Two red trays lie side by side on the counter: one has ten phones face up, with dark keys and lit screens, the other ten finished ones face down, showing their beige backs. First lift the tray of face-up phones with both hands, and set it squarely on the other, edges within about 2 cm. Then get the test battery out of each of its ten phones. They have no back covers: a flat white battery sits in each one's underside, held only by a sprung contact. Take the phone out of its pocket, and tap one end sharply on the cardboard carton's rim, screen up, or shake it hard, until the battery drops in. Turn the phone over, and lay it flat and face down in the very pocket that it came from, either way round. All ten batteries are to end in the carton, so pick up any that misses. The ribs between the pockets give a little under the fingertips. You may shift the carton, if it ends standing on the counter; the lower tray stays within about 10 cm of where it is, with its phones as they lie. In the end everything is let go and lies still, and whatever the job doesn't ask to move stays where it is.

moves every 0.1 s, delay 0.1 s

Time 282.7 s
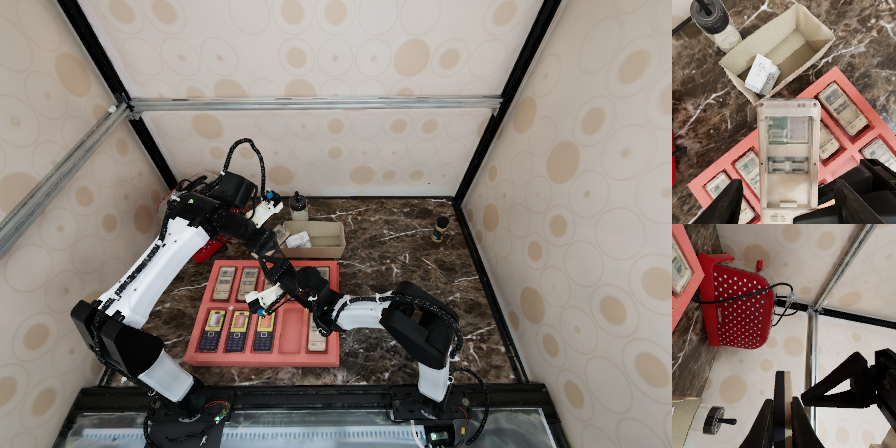C550 R453662355421504561482403483014 L456654370532586541579500438064

hold
hold
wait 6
L501512501498499501500
L502524501497499501500
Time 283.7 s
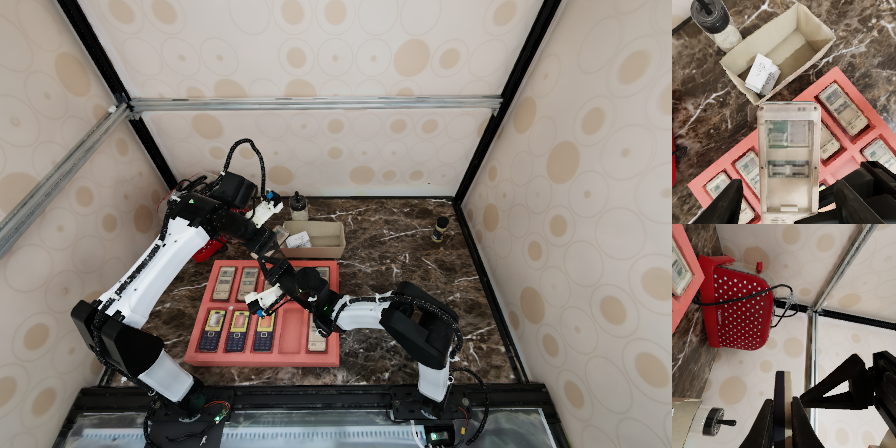C550 R452662355420504560483403483014 L456654370532586541579500438064

L502521501
L502511503
L502500503
L501499502
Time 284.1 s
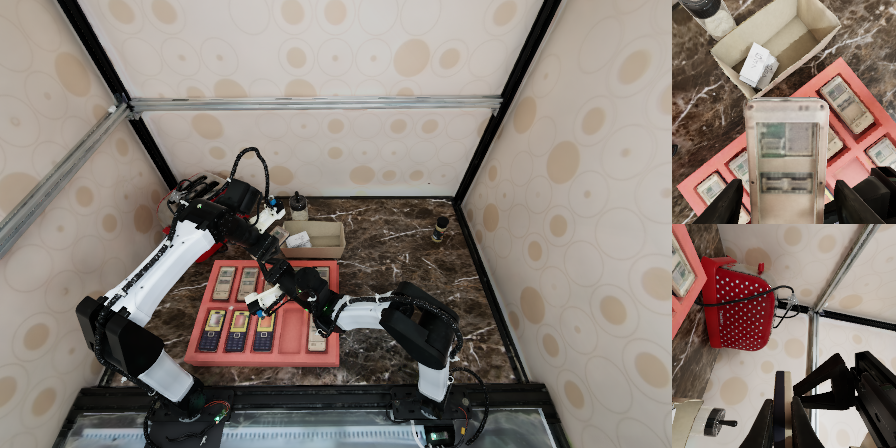C550 R452663354420504560482403483014 L456660370530587538579499439064

hold
hold
L500500501500500500474
L500500501500500500474
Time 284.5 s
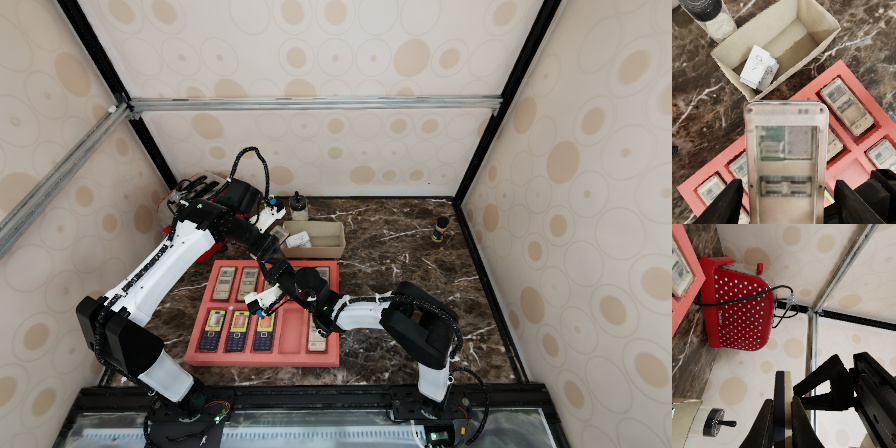C550 R452663354420504560482403483014 L457660370531587539579499439058

L500500501500500500486
L500500500500500500490
L500500500500500500490
L500500500500500500490
R500501501500500500515
R500501501500500500515
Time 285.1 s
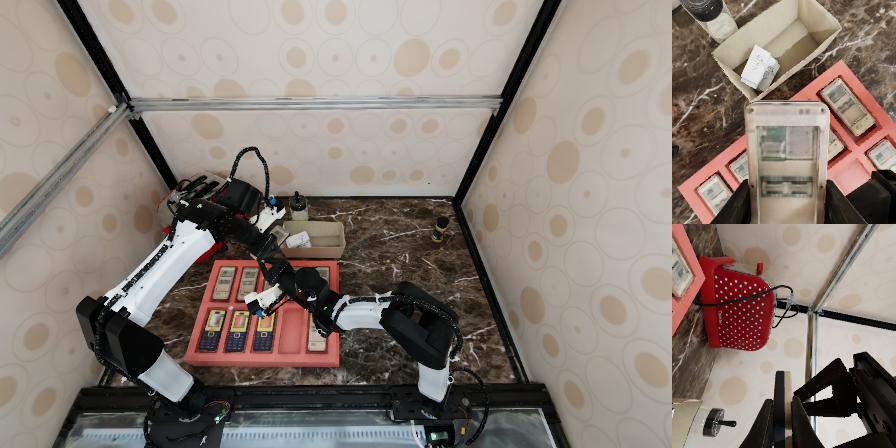C550 R452662354420504560482403483014 L456660370530587539579500439048

R500501500500500500513
hold
hold
hold
R511502492499500500528
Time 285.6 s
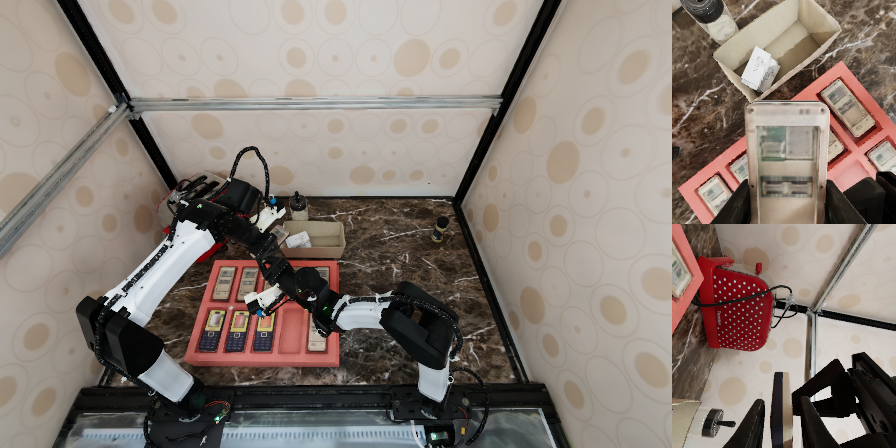C550 R452662354420504560483403483027 L457660371531587539579500439048

R521502483500500500528
R532501480499500501515 L499502498
R537493480499500504500 L499501498
R534491491494501510500
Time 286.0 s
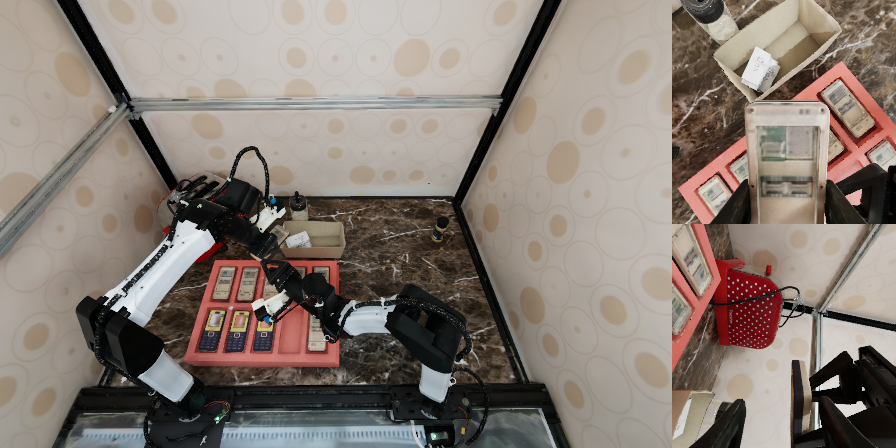C550 R458665351420506560481403484055 L457660371530587539579500439048

R530497501488502514500
R530505511482503517500
R531509513479502518500
R531507512479501520500
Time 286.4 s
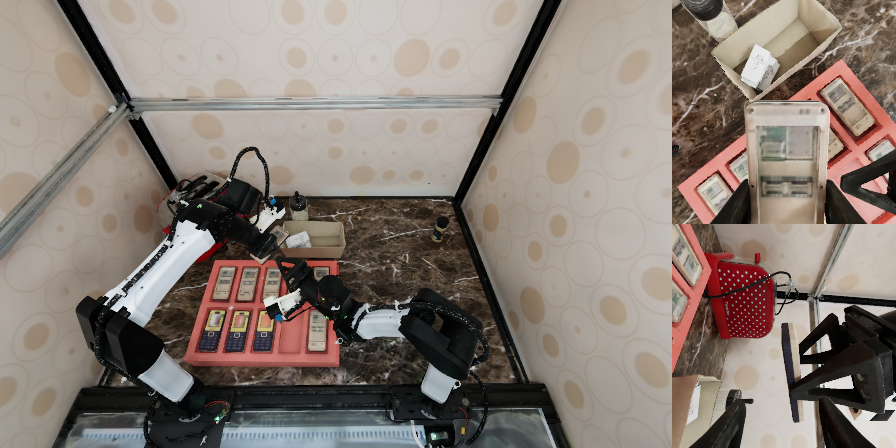C550 R467664353422502563493400493055 L456660370530587539579500439048

R530504511479501521500
R528504511479500522500
R527505512479500522500
R520509515479500522500
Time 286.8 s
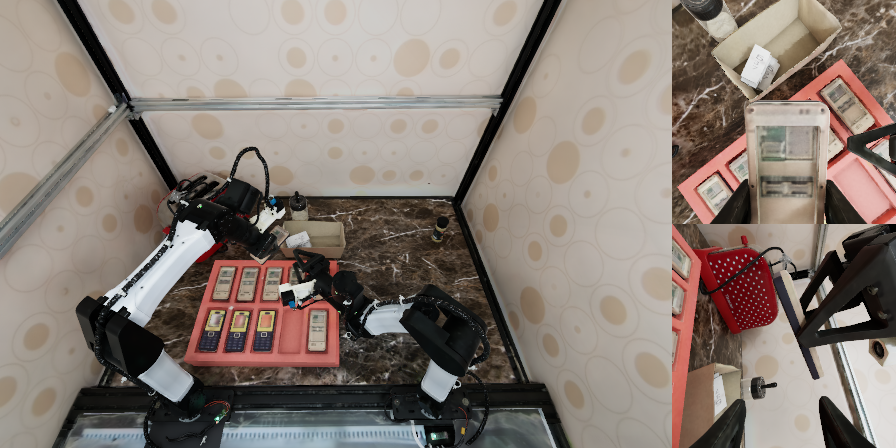C550 R477666360425499566512401512055 L456660370530587539579500439048

R513515518478499521500
R506523521477499521500 L504509491499495500490
R502528526476499520500 L507518482497489500490
R501523528477500521500 L509525474497484500490
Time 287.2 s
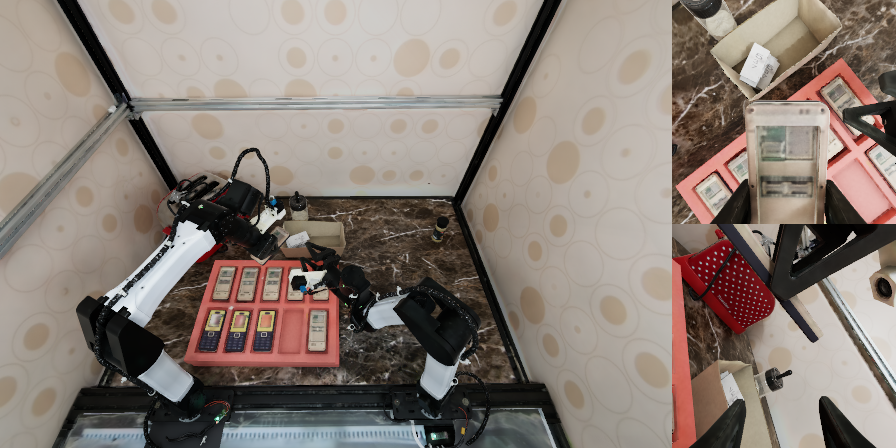C550 R482670368427497569531410530055 L457662369529588537580499440048

R501518529478500522500 L509521474499481499490
R502518528478501522500 L508516478501478498490
R502521528478501522500 L507515481501476498490
R502524528477501521500 L507517482501476498490
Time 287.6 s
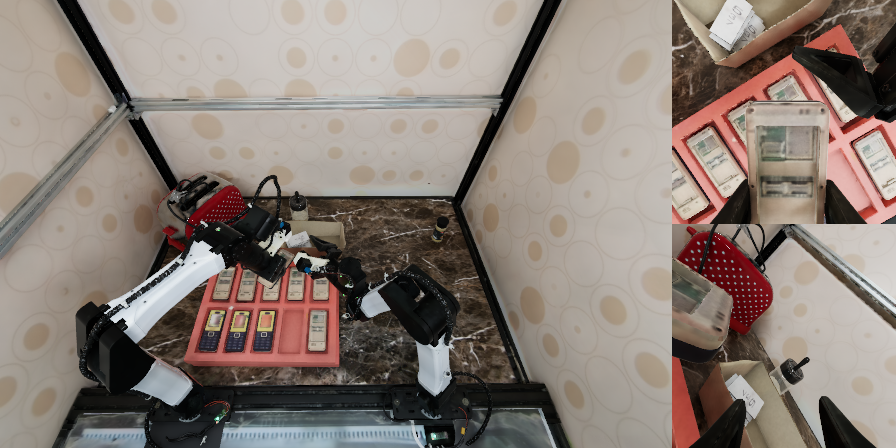C550 R484675380430496571549425544055 L461672357523591534587497451048

R502525529477501521500 L506520481500475499490
R501519519467499533500 L506520480500475499490
R500513508458497546500 L506520479501475499490
R499509499450496556500 L505520479501474499490
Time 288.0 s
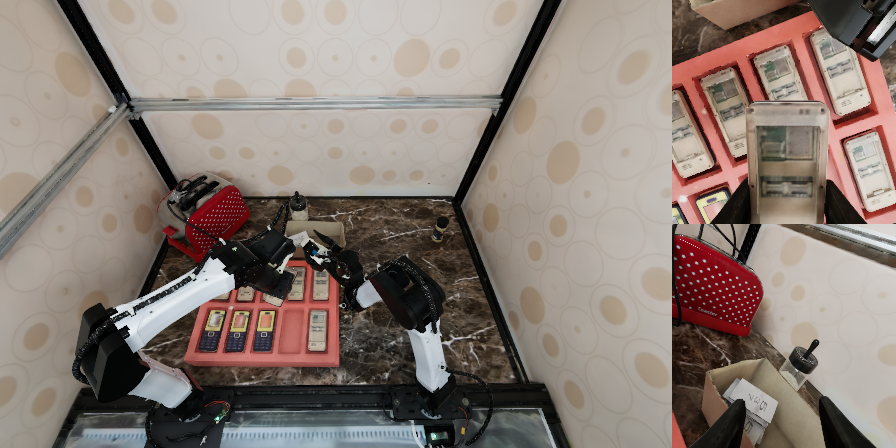C550 R485681389433495574566452557055 L464681348515593534594497467048

R499508497446496561500 L505520479501474499490
R499509498443496563500 L504518482500474499490
R500509498442496564500 L503518484500475499490
R500509498445496561500 L502520484501480500490
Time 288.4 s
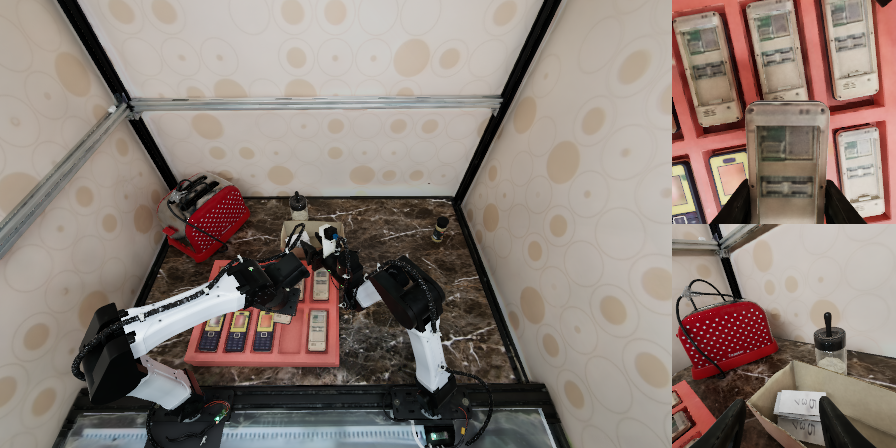C550 R486684390434493575572525565055 L467687339509594533599496486048

R500509498450497555500 L501523484501486501490
R500509498457497546500 L500522486501491502490
R500509498469498532500 L499514494502493502490
R500509498474498526500 L499511496503494501490
